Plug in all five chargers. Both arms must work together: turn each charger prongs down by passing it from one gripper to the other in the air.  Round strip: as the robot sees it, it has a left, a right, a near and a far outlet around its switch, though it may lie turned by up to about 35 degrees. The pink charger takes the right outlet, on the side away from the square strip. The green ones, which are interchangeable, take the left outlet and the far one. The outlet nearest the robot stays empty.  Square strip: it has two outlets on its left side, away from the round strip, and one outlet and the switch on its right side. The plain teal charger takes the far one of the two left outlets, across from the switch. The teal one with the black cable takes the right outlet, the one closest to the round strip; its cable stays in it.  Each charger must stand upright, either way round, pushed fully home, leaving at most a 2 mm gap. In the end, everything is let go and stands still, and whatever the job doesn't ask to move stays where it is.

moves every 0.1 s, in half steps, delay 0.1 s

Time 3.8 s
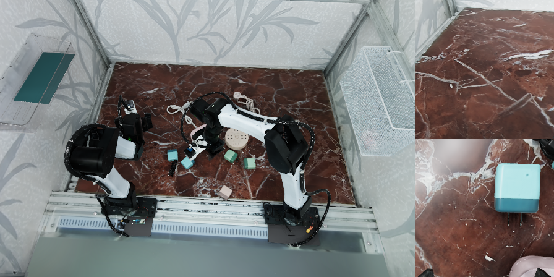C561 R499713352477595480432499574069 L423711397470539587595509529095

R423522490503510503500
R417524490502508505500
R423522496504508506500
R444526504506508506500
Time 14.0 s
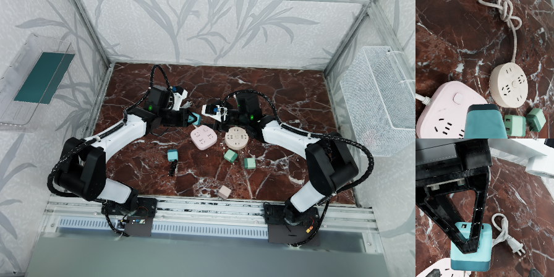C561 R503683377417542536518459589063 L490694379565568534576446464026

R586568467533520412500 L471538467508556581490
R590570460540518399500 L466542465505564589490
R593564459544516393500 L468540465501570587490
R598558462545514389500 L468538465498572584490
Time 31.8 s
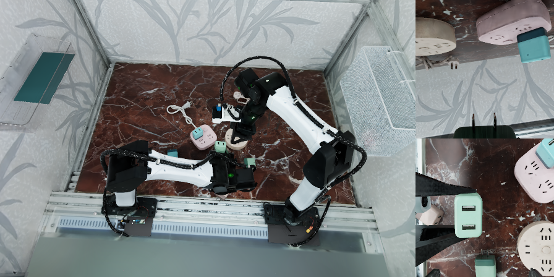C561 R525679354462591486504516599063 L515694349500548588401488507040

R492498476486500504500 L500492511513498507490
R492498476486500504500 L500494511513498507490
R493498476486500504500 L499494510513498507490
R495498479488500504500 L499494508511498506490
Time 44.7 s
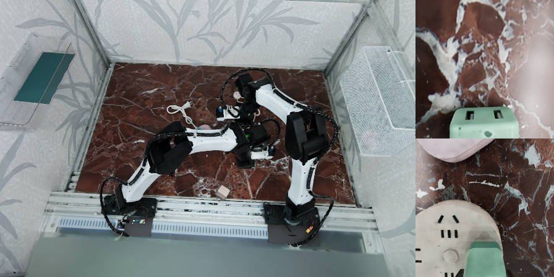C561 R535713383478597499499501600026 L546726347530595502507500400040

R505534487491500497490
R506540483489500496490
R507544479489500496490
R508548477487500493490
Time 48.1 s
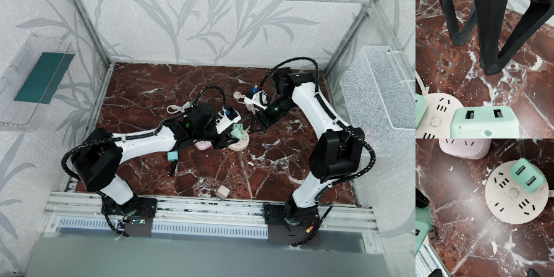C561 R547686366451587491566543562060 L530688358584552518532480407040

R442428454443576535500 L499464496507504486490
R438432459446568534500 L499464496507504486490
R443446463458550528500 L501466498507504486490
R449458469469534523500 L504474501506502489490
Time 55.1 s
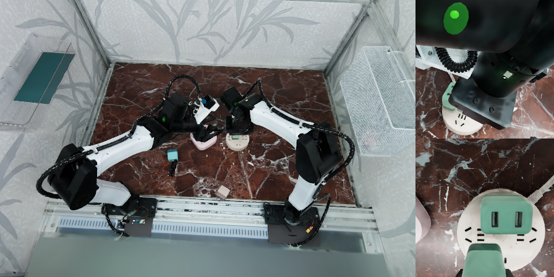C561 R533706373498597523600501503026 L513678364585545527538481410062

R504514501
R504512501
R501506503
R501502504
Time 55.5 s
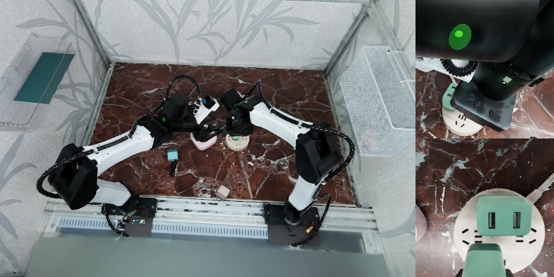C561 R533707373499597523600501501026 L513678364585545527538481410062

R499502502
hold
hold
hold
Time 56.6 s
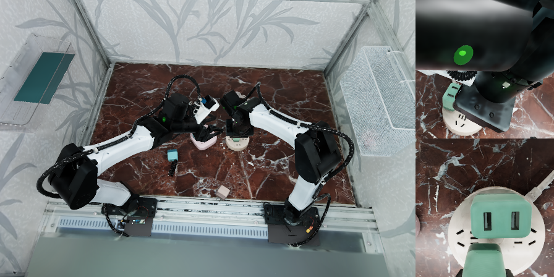C561 R534710372501597522600499502026 L513678364585545527538481410062

R486492514503496503490
R480494521503496503490
R478494522
R479492522503496503490
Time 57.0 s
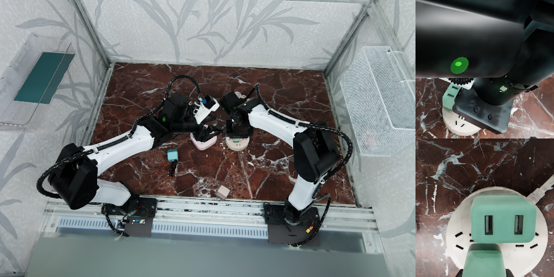C561 R533712373501598522600499502026 L513678364585545527538481410062

R483486519505498504490
R486486514505498504490
R487486512505498504490
R490486511505498504490
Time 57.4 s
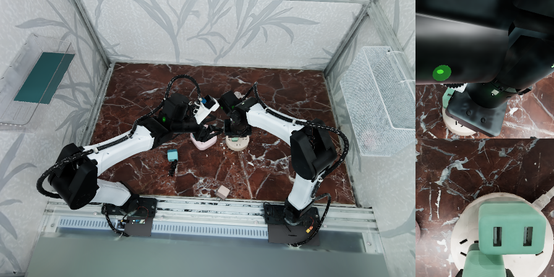C561 R533712374501597522600499502026 L513678364585545527538481410062

R490486511
R490486509
R490488509
R493490508
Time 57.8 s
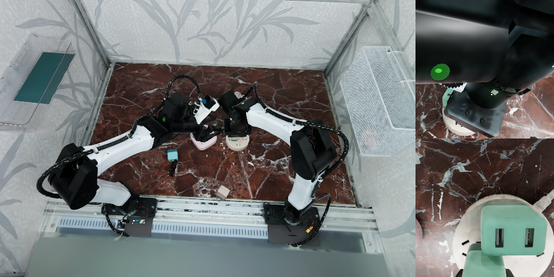C561 R532711374500597524600500503026 L513678364585545527538481410062

R496494505
R497496501
hold
hold
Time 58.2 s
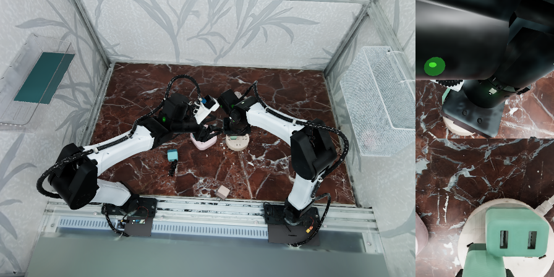C561 R531710375499597524600500503026 L513678364585545527538481410062

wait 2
R500502500
R500504500498500499490
R500506500
R497510501
R500512500
R498512499
R498512499496500499490
R498512499
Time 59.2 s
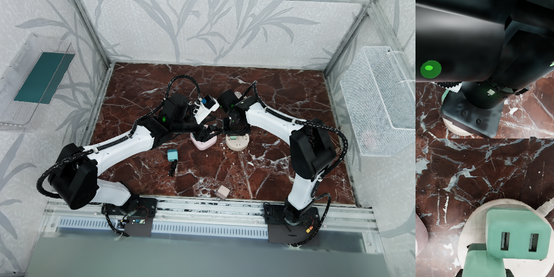C561 R531711375499597524600500503026 L513678364585545527538481410062

R500514500
R501512498
R501514498496500499490
R501518496
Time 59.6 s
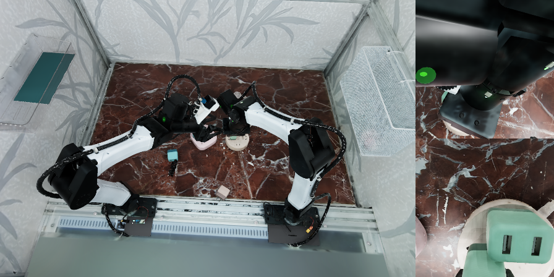C561 R531712375500597523600499503026 L513678364585545527538481410062

R504522495494500498490
R505524493492500497490
R505526491493500495490
R508528490493500495490
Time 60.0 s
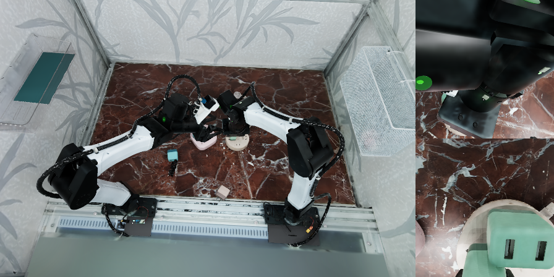C561 R531714375501598522600499504026 L513678364585545527538481410062

R508526488495500496490
R512528485493500495490
R513532481493500495490
R516538478491500495490
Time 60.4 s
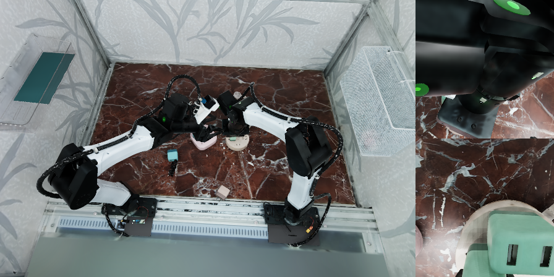C561 R531714375501598522600499504026 L513678364585545527538481410062

R516538478491500495490
R519542475489500494490
R520546473489502494490
R521550469487502493490
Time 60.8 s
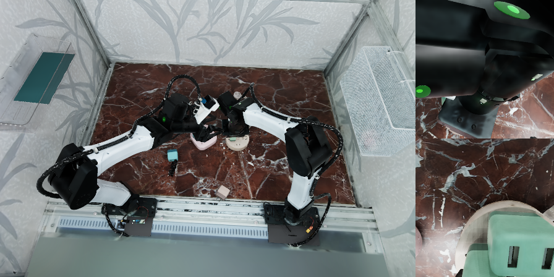C561 R531715375500597522600499504026 L513678364585545527538481410062

R524552468488502492490
R524550468486502491490
R525552466486502491490
R528558463484502490490
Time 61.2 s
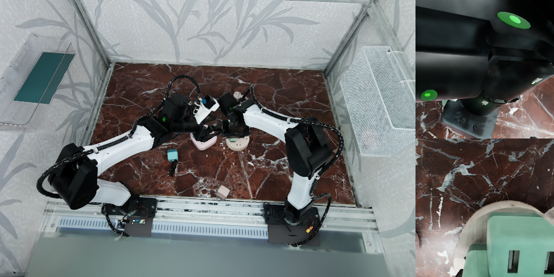C561 R531716375500597523600499504026 L513678364585545527538481410062

R528562461482502490490
R532566458481502487490
R533570454479502486490
R500500500500500500490
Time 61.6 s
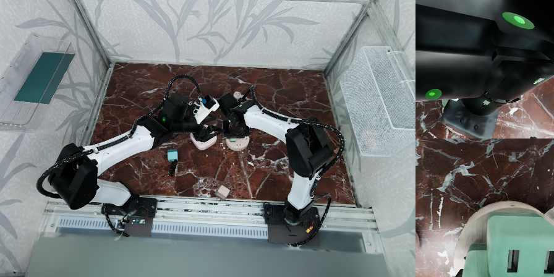C561 R531716375500597523600499504026 L513678364585545527538481410062

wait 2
R501504498
R501504498
R504502495496500499514 L488504504497496503500
R507500492497500497510 L478508509491494507500
R511498487493500495509 L455494533491484507500
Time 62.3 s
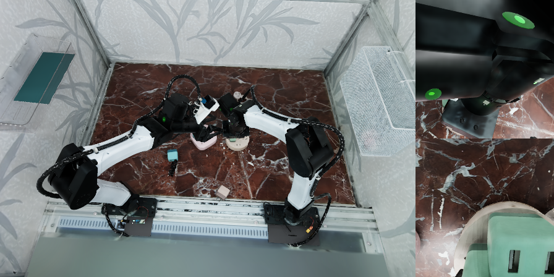C561 R531716375499597524600500504031 L513678365585545527539481410062

R516498480492500493500 L435478553492476506500
R517482476490500492500 L432452567497474501500
R519468475490500492500 L438430567505474498500
R512446477491492495500 L461426550511482493500
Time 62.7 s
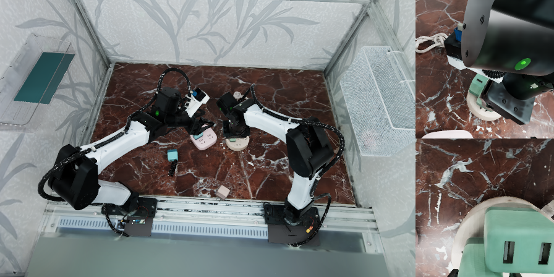C561 R532714374501598521600498504036 L502678375579550537552478418062

R506430477491482497500 L478434533511490493500
R496438469492462499524 L490450516508496494500
R488450462492446504525 L495458509508498496500
R488476443489424502513 L497466503506498496500
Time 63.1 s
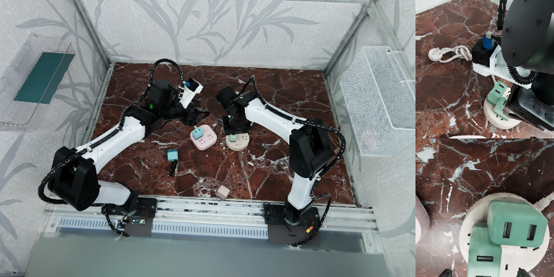C561 R530706373499598520598497518059 L500673379578547542556480419062

R486492431486408504500 L497466501506500496500
R490504420484398503500 L497468501506500496500
R493512411484392503500 L497468501506500496500
R494512409485390505500 L497468501
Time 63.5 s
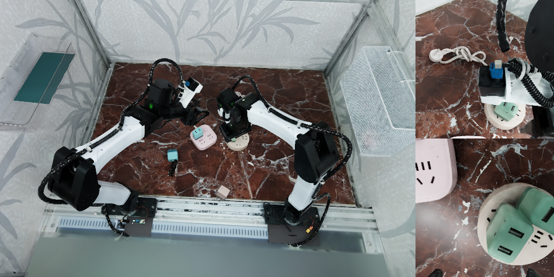C561 R528706365492599512580499559060 L499672379578547542556480419062

R492512408487390508500 L499474502
R492510408488390511500 L500488500
R492512408486390514500
R493512406488390517500 L501506496
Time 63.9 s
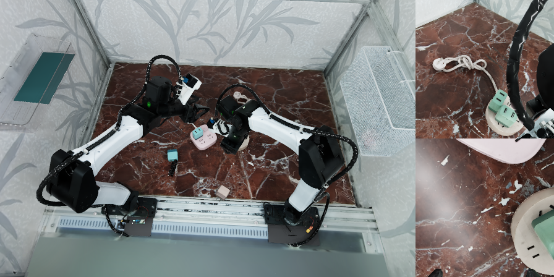C561 R526708356487599502545504589060 L499669380578544544556482419062

R493512406489390519500 L501506496
R491510406491390525500 L501504498
R488510407492392529500 L501504498
R488510407493394532500 L501504498
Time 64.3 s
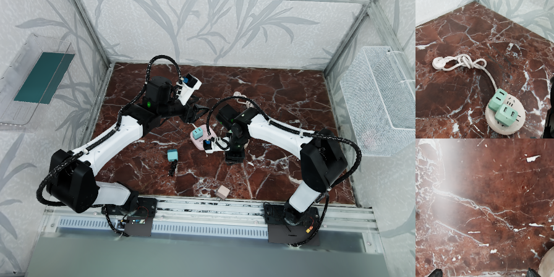C561 R524710345482598490493509599060 L499669380578545544556481419062

R488510407492394533500 L501504498
R488510407494396536500
R490510407493400538500
R496510414491416533500
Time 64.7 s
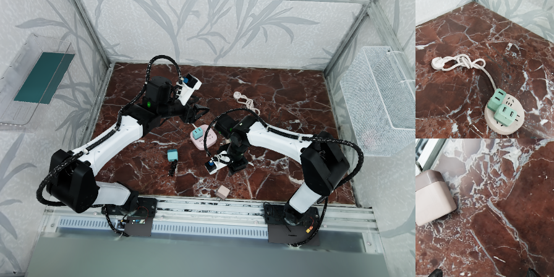C561 R522713334478595479444505582060 L499669380578544543555481419062

R503508420490428528500
R509506438490454518500
R516504448488472509500
R516500461488486504500
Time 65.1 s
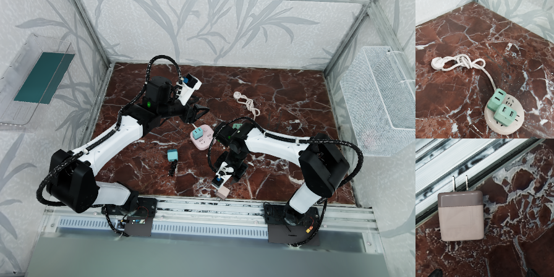C561 R520715326477592470418498558060 L499669380579544543555481419062

R514498467489494502500
R515498469489498500500
R515498469487498500500
R515498469487500500500
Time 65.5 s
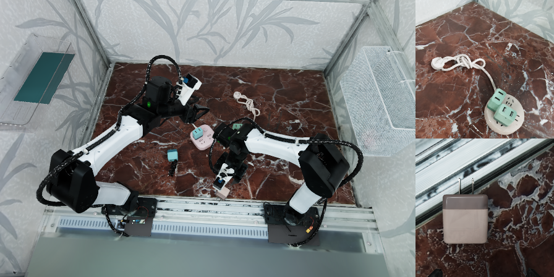C561 R520715325477592470417497555060 L499669380579544543555481419062

R515498469487500500500
R514498473490500499500
R509496482492500499500
R507498487
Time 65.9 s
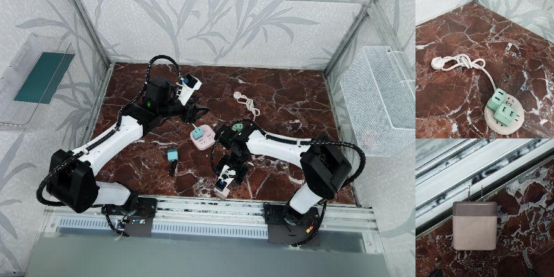C561 R521715323476591466417498555060 L499669379578545543555481419062

R507500492
R506502496
hold
hold
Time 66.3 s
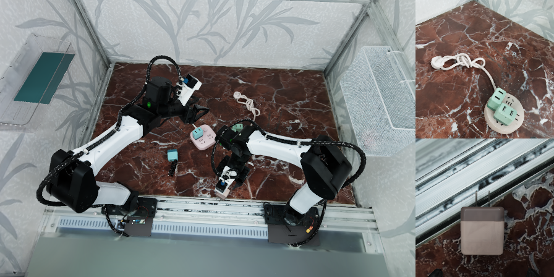C561 R522715321476590464417500555060 L499669379578545543555481419062

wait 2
R489504502504504501500
R478506503507506505500
R472512490505506504500
R468516482505504504500
R473516486505504504500
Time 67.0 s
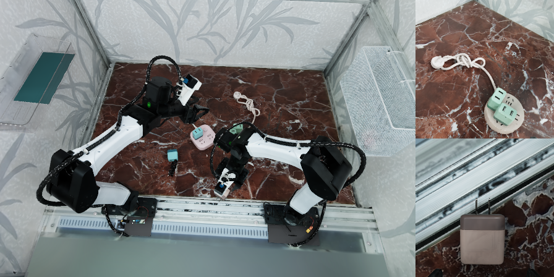C561 R520716318476590464416500555060 L499669379578545543555481419062

R480512495505502504500
R482514509506504506500
R480516514506504506500
R480526514506504506500
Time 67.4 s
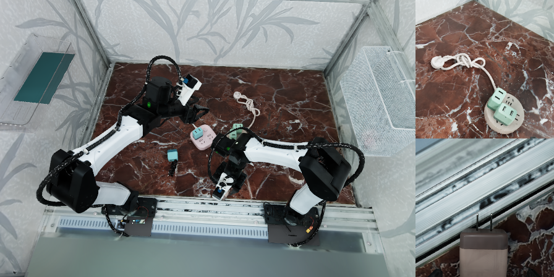C561 R519718317476590465416499554060 L499669379578545543555481419062

R480534514504504506500
R486542510
R491546507500504500500
R497538501499504496500
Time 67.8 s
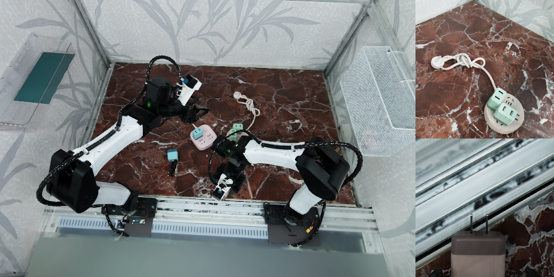C561 R519722317475590466416497554060 L499669379578545543555481419062

R503528499498502495500
R500520500
R499516502
R496514505
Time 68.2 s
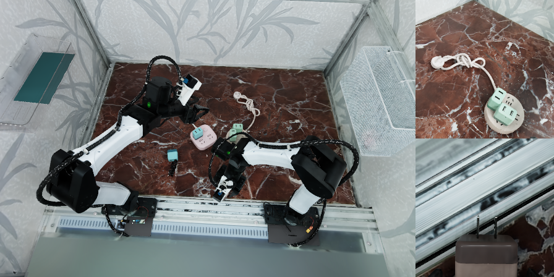C561 R520724316476590465416498554060 L499669379578545543555481419062

R496514505
R496514505
R496514505
R494510504
R494506504
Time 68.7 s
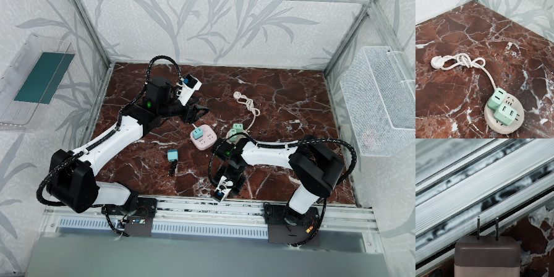C561 R520726316477590464416500554060 L499669379578545543555481419062

R497502503
hold
hold
hold
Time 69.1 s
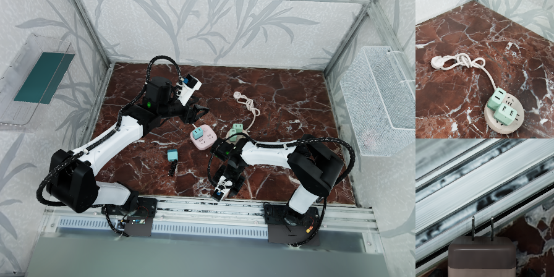C561 R519726317476590465416499555060 L499669379578545543555481419062

hold
R500500500501500498460
R502500501501500498460
R502500501501500498460
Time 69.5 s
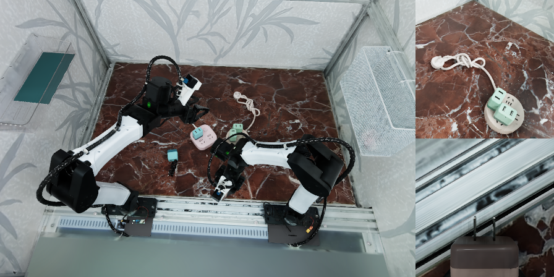C561 R519726317476590465417499555040 L499669379578545543555481419062

R502500501501500498461
R502500501501500498461
R502500501501500498461
R509496499499498496490
R517492495498496493490
R519488511498494495490
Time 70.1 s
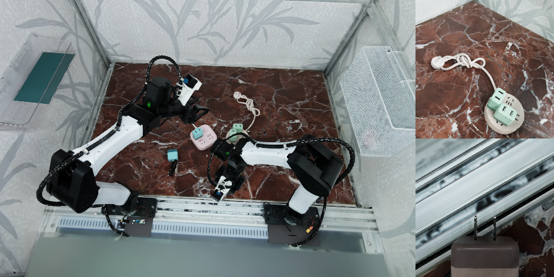C561 R519726316476590465417500555040 L499669379578545543555481419062

R518486527497494497490
R507488553501494503490
R498492573506496506490
R495498562506498506490
